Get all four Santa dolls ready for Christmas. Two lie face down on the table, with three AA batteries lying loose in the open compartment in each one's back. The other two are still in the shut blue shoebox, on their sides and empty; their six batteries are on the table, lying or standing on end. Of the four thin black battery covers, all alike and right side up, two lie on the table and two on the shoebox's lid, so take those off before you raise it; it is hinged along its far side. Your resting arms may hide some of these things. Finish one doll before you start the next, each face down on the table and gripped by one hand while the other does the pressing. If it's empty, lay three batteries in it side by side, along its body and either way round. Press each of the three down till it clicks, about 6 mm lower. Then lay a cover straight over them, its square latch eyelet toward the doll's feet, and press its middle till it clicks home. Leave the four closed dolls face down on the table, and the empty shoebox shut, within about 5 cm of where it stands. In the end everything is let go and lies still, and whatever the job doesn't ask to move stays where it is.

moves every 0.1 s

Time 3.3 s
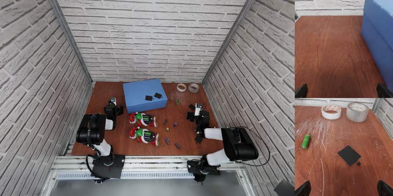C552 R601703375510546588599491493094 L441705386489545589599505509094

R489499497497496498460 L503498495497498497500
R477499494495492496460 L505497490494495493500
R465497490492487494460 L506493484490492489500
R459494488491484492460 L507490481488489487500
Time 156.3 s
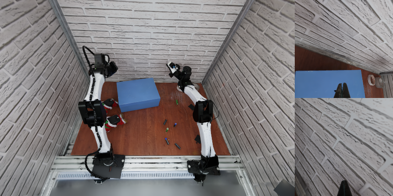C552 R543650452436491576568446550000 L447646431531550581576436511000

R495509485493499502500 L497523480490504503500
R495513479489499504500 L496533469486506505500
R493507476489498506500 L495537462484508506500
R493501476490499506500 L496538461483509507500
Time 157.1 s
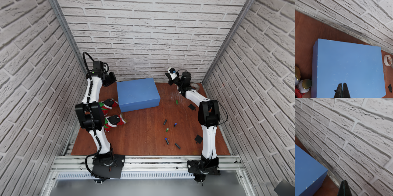C552 R542663438435509575569467564000 L444663414532571563583448518000

R495515478485500506500 L496539457482510506500
R495515478485500506500 L496539457482510506500
R495516478485500506500 L496539456481510507500
R496517479484500506500 L496540455481509507500
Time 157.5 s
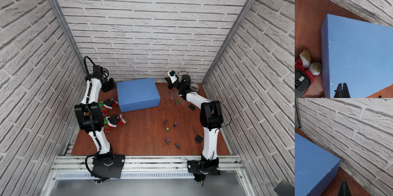C552 R542669431434518573571482568000 L443672403532581549587455518000

R495518478484500506500 L495541454481509507500
R495519477483499506500 L497543455482509507500
R495520476483499506500 L499543458482509507500
R494518477484499505500 L501540463484508507500
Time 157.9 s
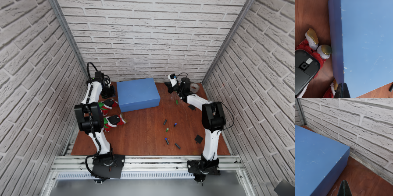C552 R542676424434527570572497570000 L443684393530589534591463518000

R493522473482499506500 L504539472487507505500
R492526470480498507500 L507540479490505504500
R492520476484498506500 L507530486493504502500
R491522478485498505500 L506524492496503502500
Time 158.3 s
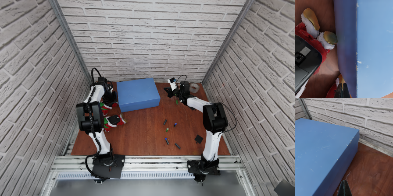C552 R541684416432536564572513568000 L444694387528592526593467518000

R491522479486498505500 L504518497498502501500
R490523478487498505500 L504518496497502501500
R490522483490498504500 L504515495496502501500
R490517489494498503500 L503511494496502500500
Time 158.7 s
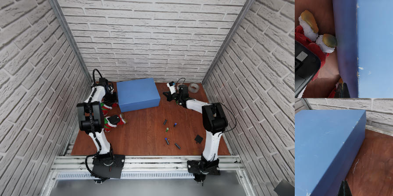C552 R540692411431542559571525566000 L445696388528592527593467516000

R490513494498498503500 L502511493495501500500
R491513496499498502500 L502512491495501500500
R491514497 L502512491494501500500
R492513499 L502511490494501500500
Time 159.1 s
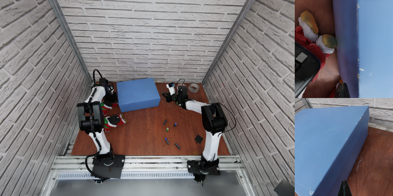C552 R538693409430541558571526566000 L445696388527592528593467516000

R493515499 L502509492495501500500
R493519499 L502509492495501500500
R493522499 L502508493496501500500
R492525499 L501507495496501500500
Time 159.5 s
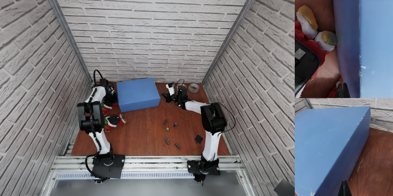C552 R537694409430540558570526566000 L445697387527593525593468517000

R494523499 L500505498
R495519500 L500502499
R496516500
R496514500 L500496503
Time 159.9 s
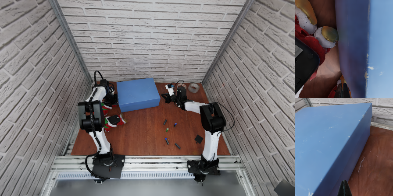C552 R537696409429540558570526566000 L445699386528594522593468517000

R496515500 L500496503
R496515500 L500496503
R497514500 L500496503
R498508500 L499496503
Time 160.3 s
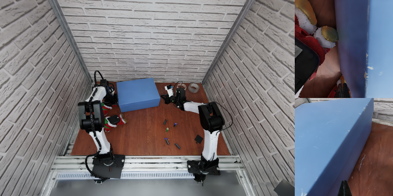C552 R536700409429542557570527566000 L445699386528594522593468517000

L500496503
R500498501 L500497502
R500498500 L500498501
hold
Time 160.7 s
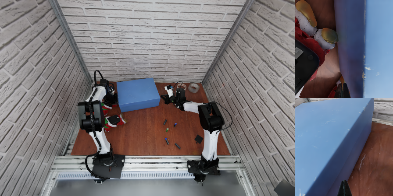C552 R536700409429541557570527566000 L445699386528593522593468517000

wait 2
R494499498 L504501501
R488499497 L508502502
R483498495500499501500 L512501503501500499500
R482498494500499501500 L513501504502500498500
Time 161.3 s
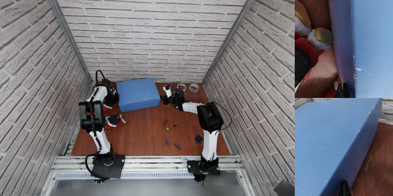C552 R532699407428541556568528568000 L448699387528593522594469514000

R487498495500499501500 L511500504502499497500
R488498494500498501500 L512499504502499495500
R490492498 L516499503503500494500
R493487501 L520498502504501492500
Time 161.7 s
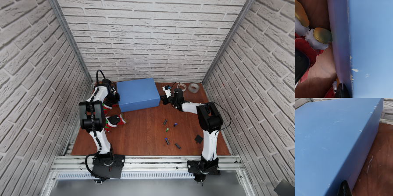C552 R532699407428541556568528567000 L448699387528593522594469516000

R498487500 L521497507507502490500
R502488498 L523494512511503488500
R508488496 L531496503514505485500
R513488494 L539496493518507483500
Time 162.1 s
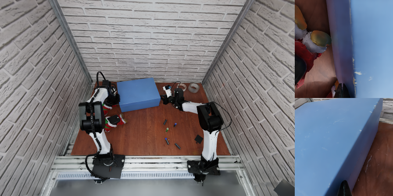C552 R533700407428542556569529567000 L450700387530591528593465513000

R518495488 L543493490520508481500
R520499483501497501500 L544490493521509480500
R519495485502497501500 L541489500522510480500
R518488489503497501500 L538488503522510480500
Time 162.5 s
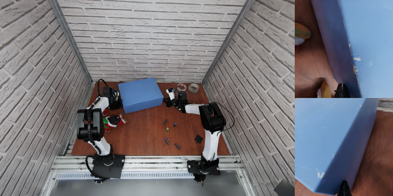C552 R540705403429545554569531565000 L457702382541582540589455502000

R514474497505497502500 L535487504521510482500
R511465501506497502500 L533485504519510484500
R507474497505496502500 L530485504516509486500
R505483492505496502500 L526484503514508488500
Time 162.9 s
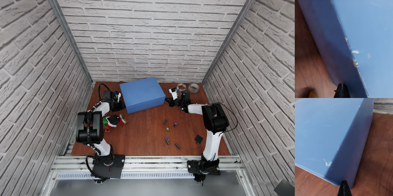C552 R545703404429544556570531565000 L462702382549573547585448493000

R494485488504494502500 L522484504511507489500
R485485485504492503500 L520482504510506490500
R484480489504492503500 L519479504509506491500
R489476494506495502500 L515479503508505492500
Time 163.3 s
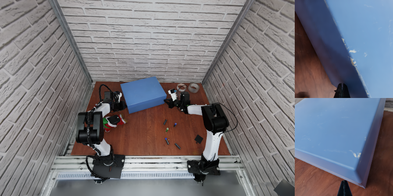C552 R542703400426543551566532568000 L465701382553570549583445489000

R496471499508497502500 L512475503507504493500
R499465501509498502500 L511470504506504494500
R498454505511499502500 L509464506506503494500
R498445509512499502500 L507459507505503494500
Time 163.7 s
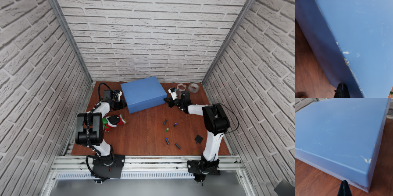C552 R541698401424539552564530570000 L465697383553568550582445487000

R498449509513499502500 L506457508505503494500
R498457507513499502500 L506459508504503494500
R499469503510499502500 L506469505504502495500
R499470504510499502500 L505472504503502495500
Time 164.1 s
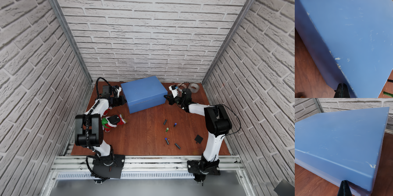C552 R541691403424534555564526573000 L465689386554567550582444486000

R499467505510499502500 L505472504503502495500
R499467505509500502500 L504473505503502495500
R499467505509500502500 L504476505504502495500
R502469507508501501500 L503483503503502496500
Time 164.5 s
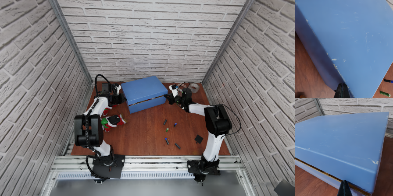C552 R541689403423531556563524574000 L465684387554567550582444486000

R505470508508502501500 L502488502503501496500
R508472509507502501500 L501489502503501497500
R510473510507503500500 L500492502503500497500
R509473509507503500500 L499492502503500498500
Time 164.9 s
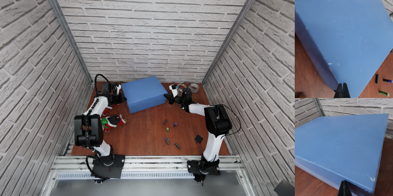C552 R541689403423531556563524574000 L465683387555567550581444486000

R508473509507503500500 L500492502503500498500
R508473509507503500500 L500492502503500498500
R508473509507503500500 L500492502503500498500
R508473509507503500500 L500492502503500498500
R508473509507503500500 L500492502503500498500
R507475508507502500500 L500492502503500498500
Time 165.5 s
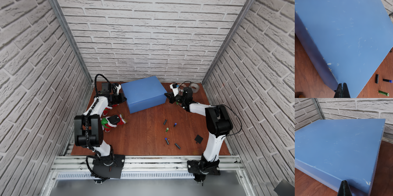C552 R542685405424529558564521574000 L465683387555567550581444485000

R504483505504502500500 L499493502503500498500
R501496501 L500495502
R499506499 L500498502
R499507498
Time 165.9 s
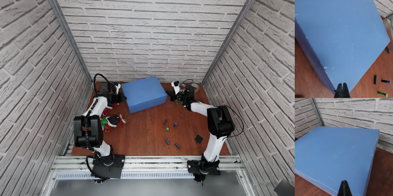C552 R543680406424526560565519574000 L465681387556564552580443484000

R498507498
R498507498 L500502499
R499507498 L500502499
R500507499 L500502499
R500507499 L500502499
R500507499 L500502499
R500506499 L500502499
R500506499 L500502499
R504507511495494500500 L500502499
R508509523492488500500 L500503499
